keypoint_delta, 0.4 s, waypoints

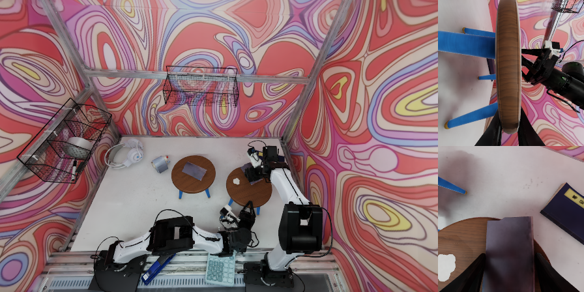R 194 765 514, -25 83 50, 90 1 43, 67. L 168 789 351, 33 1 94, 1 -100 1, 20. Camera 915, 3 74 67, 100 -4 0

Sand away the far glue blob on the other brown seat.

R518489458513506493494507484 L501500497502510500501491500
